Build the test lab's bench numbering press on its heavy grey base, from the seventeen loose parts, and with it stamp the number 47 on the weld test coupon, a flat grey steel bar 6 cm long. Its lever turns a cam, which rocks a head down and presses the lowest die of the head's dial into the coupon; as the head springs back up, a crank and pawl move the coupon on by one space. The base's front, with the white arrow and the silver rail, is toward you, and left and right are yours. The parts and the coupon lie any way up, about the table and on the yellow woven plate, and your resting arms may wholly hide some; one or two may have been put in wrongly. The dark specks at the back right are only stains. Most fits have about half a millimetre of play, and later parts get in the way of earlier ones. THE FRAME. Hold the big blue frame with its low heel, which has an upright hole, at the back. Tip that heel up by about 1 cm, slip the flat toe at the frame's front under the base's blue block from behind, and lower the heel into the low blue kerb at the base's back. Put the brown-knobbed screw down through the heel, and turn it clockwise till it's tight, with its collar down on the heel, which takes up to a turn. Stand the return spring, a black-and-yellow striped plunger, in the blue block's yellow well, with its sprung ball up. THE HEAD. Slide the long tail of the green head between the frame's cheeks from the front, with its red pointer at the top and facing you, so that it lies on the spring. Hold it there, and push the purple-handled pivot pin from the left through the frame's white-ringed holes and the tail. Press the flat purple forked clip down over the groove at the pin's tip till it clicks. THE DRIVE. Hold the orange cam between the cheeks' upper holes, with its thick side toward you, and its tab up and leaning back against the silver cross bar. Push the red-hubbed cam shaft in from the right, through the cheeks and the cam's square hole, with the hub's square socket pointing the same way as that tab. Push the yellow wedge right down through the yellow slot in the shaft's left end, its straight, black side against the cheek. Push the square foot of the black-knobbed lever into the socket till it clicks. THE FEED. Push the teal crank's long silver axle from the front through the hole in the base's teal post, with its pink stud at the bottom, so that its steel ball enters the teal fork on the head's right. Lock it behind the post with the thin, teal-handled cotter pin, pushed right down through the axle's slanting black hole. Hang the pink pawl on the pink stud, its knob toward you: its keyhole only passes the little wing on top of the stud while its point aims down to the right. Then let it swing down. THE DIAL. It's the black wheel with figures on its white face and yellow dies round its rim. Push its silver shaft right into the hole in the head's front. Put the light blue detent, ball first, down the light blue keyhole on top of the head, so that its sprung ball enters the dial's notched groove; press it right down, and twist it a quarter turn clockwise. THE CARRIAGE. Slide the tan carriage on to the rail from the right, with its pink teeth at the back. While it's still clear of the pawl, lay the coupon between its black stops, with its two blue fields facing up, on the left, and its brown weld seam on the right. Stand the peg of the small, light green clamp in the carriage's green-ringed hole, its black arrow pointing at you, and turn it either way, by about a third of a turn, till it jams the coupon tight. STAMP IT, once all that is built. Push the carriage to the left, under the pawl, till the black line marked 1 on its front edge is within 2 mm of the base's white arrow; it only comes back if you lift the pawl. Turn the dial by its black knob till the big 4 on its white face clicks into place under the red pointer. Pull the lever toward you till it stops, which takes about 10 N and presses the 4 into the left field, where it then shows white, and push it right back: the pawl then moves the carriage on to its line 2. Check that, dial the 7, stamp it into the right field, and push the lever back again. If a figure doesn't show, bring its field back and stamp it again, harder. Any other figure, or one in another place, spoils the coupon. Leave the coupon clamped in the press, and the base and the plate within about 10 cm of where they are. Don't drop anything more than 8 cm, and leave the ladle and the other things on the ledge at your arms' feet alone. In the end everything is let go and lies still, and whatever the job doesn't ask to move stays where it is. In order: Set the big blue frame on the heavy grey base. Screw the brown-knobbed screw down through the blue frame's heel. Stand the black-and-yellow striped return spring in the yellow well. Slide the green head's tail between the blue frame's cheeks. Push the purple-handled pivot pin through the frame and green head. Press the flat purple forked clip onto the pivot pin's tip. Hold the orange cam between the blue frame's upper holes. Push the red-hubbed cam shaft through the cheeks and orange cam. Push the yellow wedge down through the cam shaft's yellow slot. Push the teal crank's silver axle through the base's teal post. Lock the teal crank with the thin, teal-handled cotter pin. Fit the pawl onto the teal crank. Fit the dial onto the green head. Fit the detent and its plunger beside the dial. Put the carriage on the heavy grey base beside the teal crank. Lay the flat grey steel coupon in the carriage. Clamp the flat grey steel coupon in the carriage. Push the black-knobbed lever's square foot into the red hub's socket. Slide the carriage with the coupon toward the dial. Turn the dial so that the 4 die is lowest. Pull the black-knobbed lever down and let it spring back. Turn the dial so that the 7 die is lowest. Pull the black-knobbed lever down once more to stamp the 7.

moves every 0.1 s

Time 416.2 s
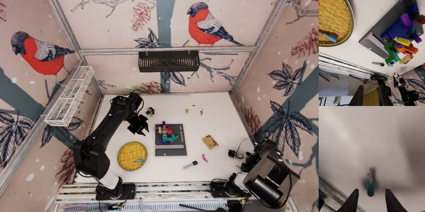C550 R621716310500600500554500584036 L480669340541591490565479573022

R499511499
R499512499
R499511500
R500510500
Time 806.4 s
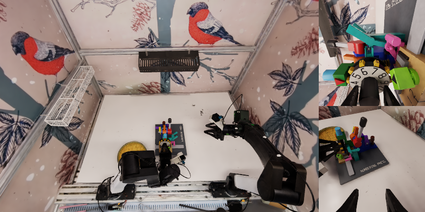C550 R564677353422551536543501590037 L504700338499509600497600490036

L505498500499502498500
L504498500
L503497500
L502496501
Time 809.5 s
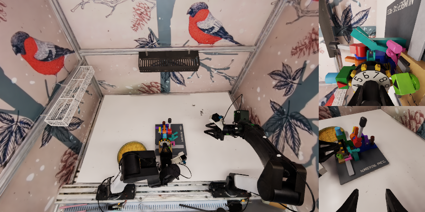C550 R564677353422551536543501590037 L505700338501509600501600491024

L499509500
L499512500
L499512500499501503500
L499511500499502504500
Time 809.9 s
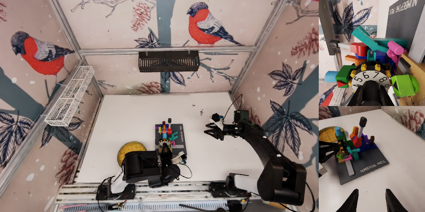C550 R564677353422551536543501590037 L506700338499508600505600492024

L499511500498503505500
L499511500498503506500
L499511500497503507500
L499511500497503507500
L499511500497503507500
L499511500497503507500
L499511500497503507500
L499511500498502492500
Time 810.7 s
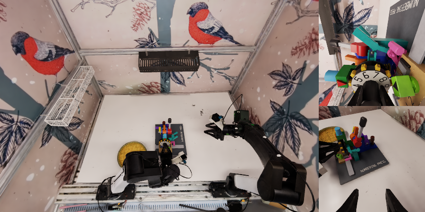C550 R564677353422551536543501590037 L506700338499507600507600493024

L499511500498500476500
L499511500498499463500
L499511500498499455500
L499511500498499452500
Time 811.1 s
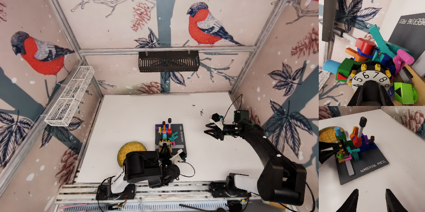C550 R564677353422551536543501590037 L505700338499506600543590495024

L499512500498499451500
L499513500497499451500
L499513500497499450500
L500513500497499450500
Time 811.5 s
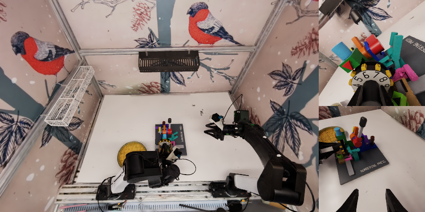C550 R564677353422551536543501590037 L505700338498506600579561498024

L500512500497499450500
L501512500497500450500
L501511500497500451500
L502511500498500451500
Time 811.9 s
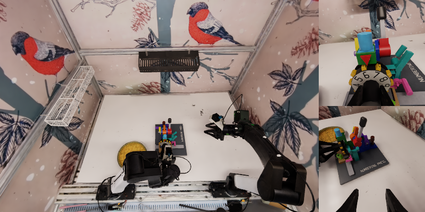C550 R564677353422551536543501590037 L505701338497506600600505503024

L502510500498500450500
L502510500497502465500
L502510500497503480500
L503510500497504493500
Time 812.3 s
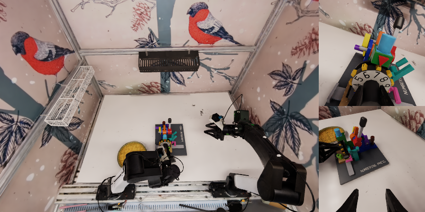C550 R564677353422551536543501590037 L505701338496506600594467506024

L503510500497505499500
L503510500497505503500
L503510500497505504500
L503510500497505505500
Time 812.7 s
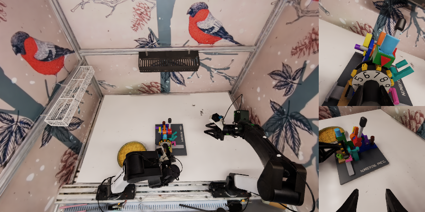C550 R564677353422551536543501590037 L505701338496506600593464506024

L503510500497505505500
L502507500498503504490
L501503500499502502490
L501503500499502503514
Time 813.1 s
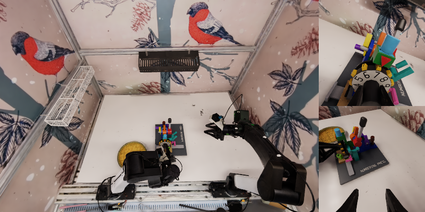C550 R564677353422551536543501590037 L505701338496506600593463506025

L501504500499502503513
L501504500498502503509
L502503499498502503500
L503501499499502503500
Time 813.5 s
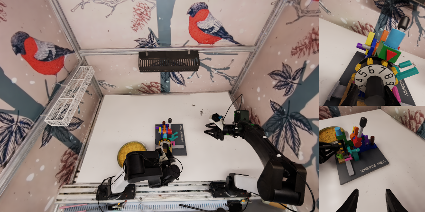C550 R564677353422551536543501590037 L504703338495506600593464507036

L504499500499503502500
L504496494500502500500
L503495488
L502494483500501499500
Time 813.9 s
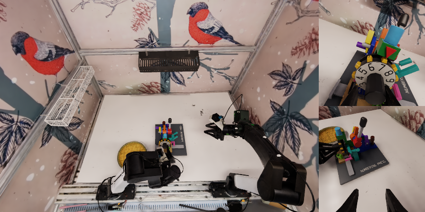C550 R564677353422551536543501590037 L505703337496507600594466506036

L500491479501499498500
L496485486501501500500
L494480494500505502500
L490474500499510505500
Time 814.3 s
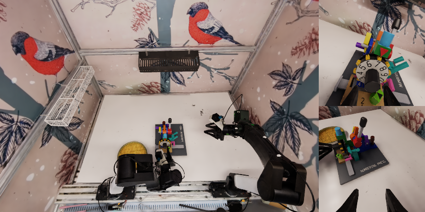C550 R564677353422551536543501590037 L503700333500508600594467503036

L492467502498515506500
L496462504497519506500
L498462505497522507500
L497468504497523510500
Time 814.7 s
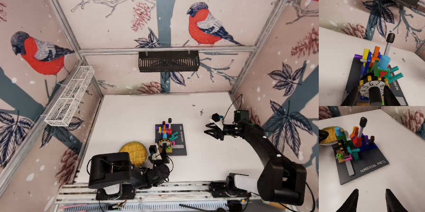C550 R564677353422551536543501590037 L499689334511510599595469492036

L497477503497523513500
L497485502497523515500
L497490501496523516500
L496494500496523516500
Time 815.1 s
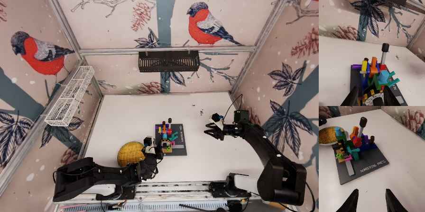C550 R564677353422551536543501590037 L494678338528513595594475476036

L497496499496523515500
L497500498496523515500
L497503496496523515500
L498502496496522513500
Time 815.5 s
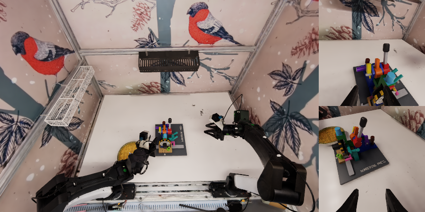C550 R564677353422551536543501590037 L489676340538519590592483465036

L500498495497522511500
L502494496497522509500
L503487497498522507500
L503482497500522505500
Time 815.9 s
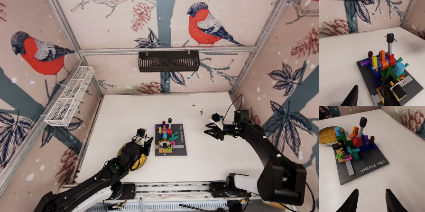C550 R564677353422551536543501590037 L483678342547531582588490454036

L504481496501522504500
L504481495501522504500
L504479496502522503500
L502478497503523503500
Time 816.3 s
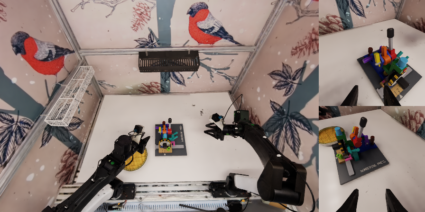C550 R564677353422551536543501590037 L479678343553538575583492445036

L501479497503524503500
L500481497503525504500
L500481497503526504500
L499481497503528505500
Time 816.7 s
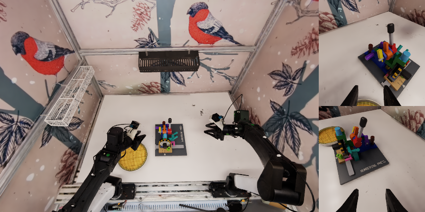C550 R564677353422551536543501590037 L473677345561546564574494433036

L497483498503529505500
L496485497503530505500
L496487495503529505500
L492489496503526503500
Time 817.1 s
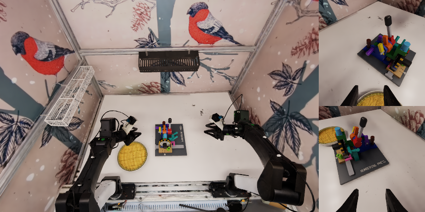C550 R564677353422551536543501590037 L467676348569553549561495421036

L488491497504523502500
L493491496504518499500
L495493495505514498500
L496493496506511496500
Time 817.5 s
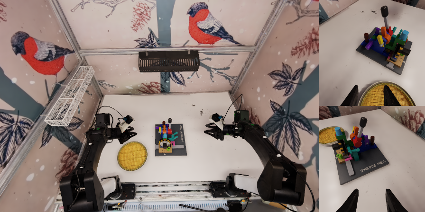C550 R564677353422551536543501590037 L461677348572557540551496414036

L493493501506508496500
L495493504505507495500
L498491504506506495500
L499489504506506495500
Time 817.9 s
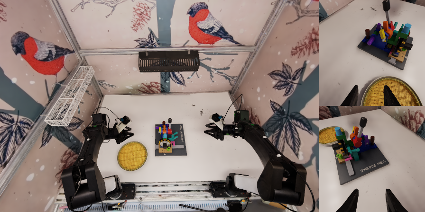C550 R564677353422551536543501590037 L457679349572557539549496413036

L499489504506505495500
L499489505505505495500
L499490504505504494500
L500489504505504494500
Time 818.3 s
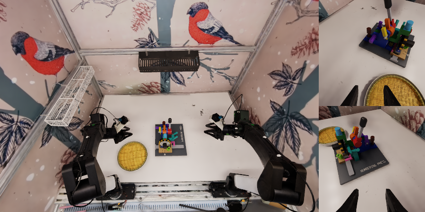C550 R564677353422551536543501590037 L455680350573557538548497412036

L503488503505504494500
L505486503505504494500
L506486502504503494500
L506486502504503494500
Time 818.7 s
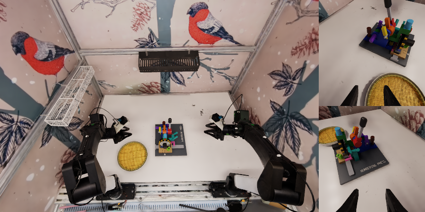C550 R564677353422551536543501590037 L454681350573557538548498412036

L506486503504503494500
L506486503504503494500
L505488502503502495500
L504493501502501496500
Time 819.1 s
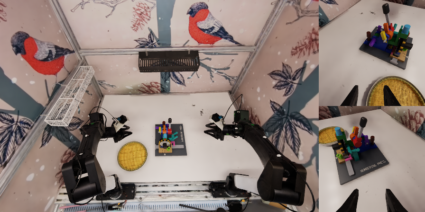C550 R564677353422551536543501590037 L455678351575553538546498411036

L503496500
L501498500
hold
hold
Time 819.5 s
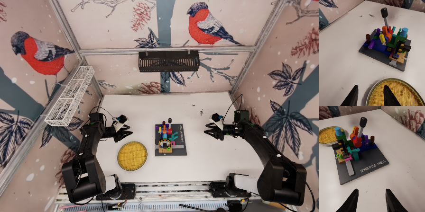C550 R564677353422551536543501590037 L456677351577551538545498411036

hold
hold
R495503509496506498500
R491505517493513495500
R485504526490519493500
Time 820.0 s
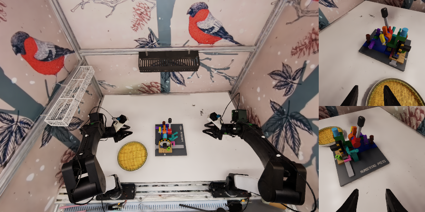C550 R561678355425555536546505589037 L456677351577551538546498411036

R484501532489524492500
R483494537489528492500
R482486542490530491500
R479482543491531491500
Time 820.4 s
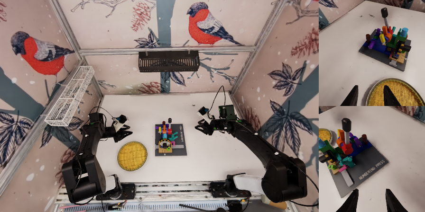C550 R552677361437566541561510578037 L456677351577551538546498411036

R478482541491532491500
R489488530493526494500
R489489525492526494500
R485489522490527493500
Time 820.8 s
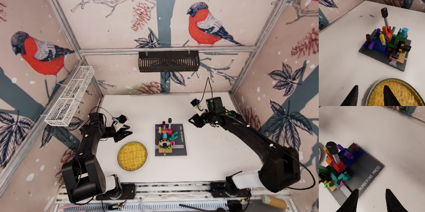C550 R546674368449573546575511565037 L456677351577551538546498411036

R485489519493522494500
R480488516493522493500
R481490513491525492500
R486490513494521494500
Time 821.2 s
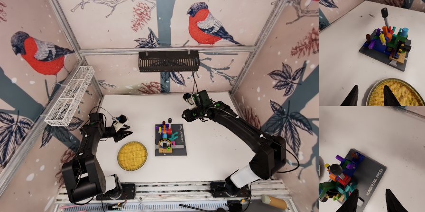C550 R536670372462580546585512551037 L456677351577551538546498411036

R482493508493522493500
R482495503491525492500
R474494503490527491500
R471499495490527491500
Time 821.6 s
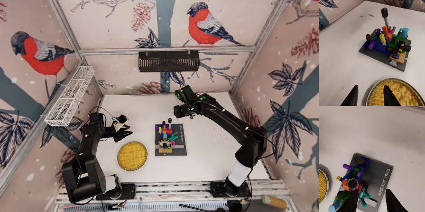C550 R525666373473586544593511535037 L456677351577551538546498411036

R488504494492522491500
R497508491493521491500
R499508490494519491500
R495506492496518492500
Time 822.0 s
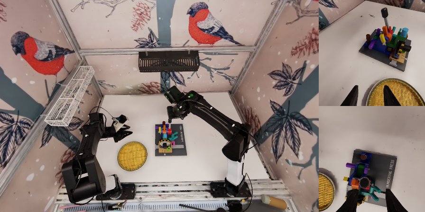C550 R519667369486591538598508518037 L456677351577551538546498411036

R492506492497515493500
R498506494498512494500
R503507498499510494500
R504507501501509495500
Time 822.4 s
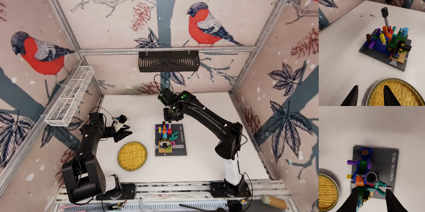C550 R515669366493594534600505508037 L456677351577552538546498411036

R501507502501507495500
R498508502502506496500
R497509502502506496500
R497509502502506496500
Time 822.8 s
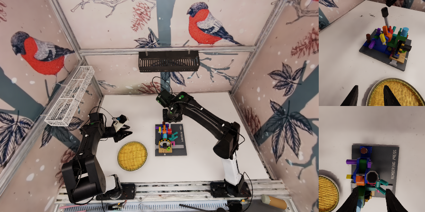C550 R514671364495595532600504504037 L456677351577552538546498411036

R499507503502505496500
R500505505503504496500
R501502506503503496500
R501500506504503497500
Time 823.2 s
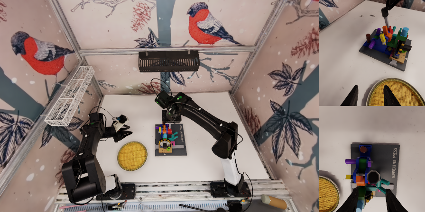C550 R514673364497595531600503502037 L456677351577552538546498411036

R501500506504502497500
R502501505504502497500
R501501505503502497500
R501502504502501498500
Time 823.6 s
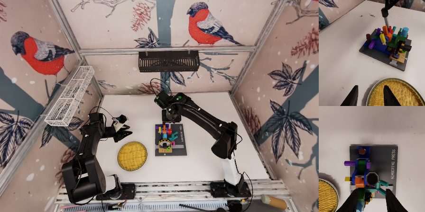C550 R514673365499594533600501500037 L456677351577552538546498411036

R500501503
hold
hold
hold
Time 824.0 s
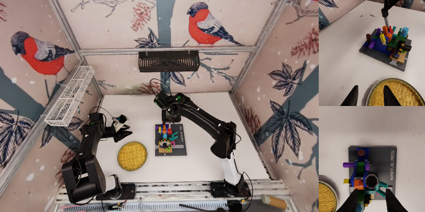C550 R514673365501594534600499500037 L456677351577552538546498411036

hold
R499503502
R499507504
R499511506
R499515507
R500514505
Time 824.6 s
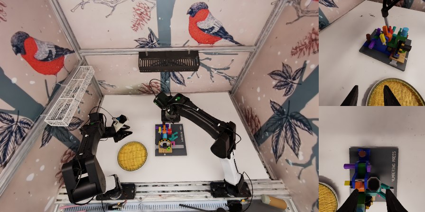C550 R514674366500594535600500500037 L456677351577552538546498411036

R500514505
R501514505
R501516505
R502513505
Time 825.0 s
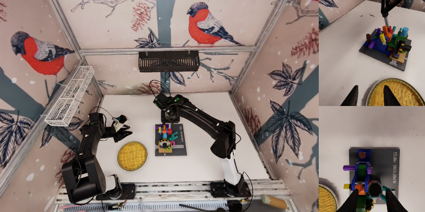C550 R513676367500594535600501500037 L456677351577552538546498411036

R501513505
R502515505
R502515504
R502513503
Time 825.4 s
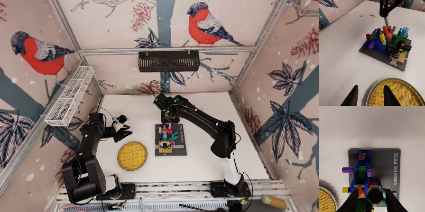C550 R513678368500594535600501499037 L456677351577552538546498411036

R502510503
R502509502
R502509501
R502506501
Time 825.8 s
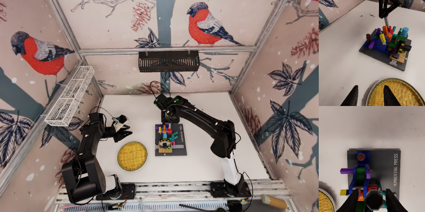C550 R514680369500594535600500500037 L456677351577552538546498411036

R500504500
R500503499
R499502499
hold
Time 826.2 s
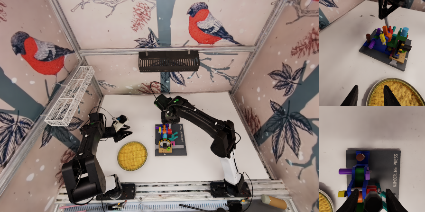C550 R514681369500594535600499500037 L456677351577552538546498411036

hold
hold
R500499500500500500495
R500499500501500500495
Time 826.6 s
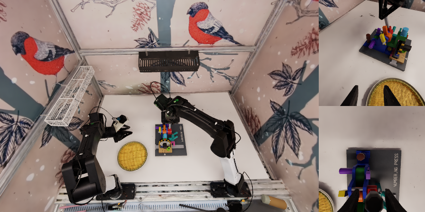C550 R514681368500594534600500501034 L456677351577552538546498411036

R500499500501500500493
R500499500501500500493
R500499500501500500493
R500499499500500500493
